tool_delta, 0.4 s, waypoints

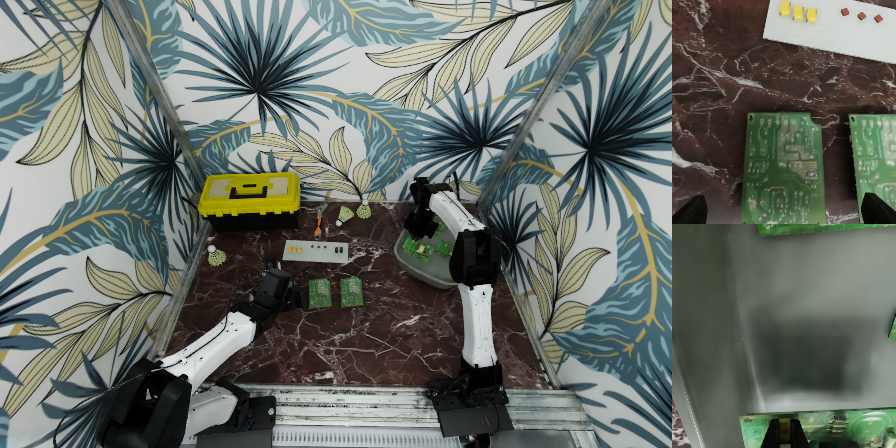R 298 818 604, 2 100 7, 84 3 -54, 7. L -154 799 373, 4 79 62, 99 -12 9, 90. Camera 887, 1 78 63, 100 -1 0

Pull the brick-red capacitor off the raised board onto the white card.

R485497434488522447493 L500515496491496490440
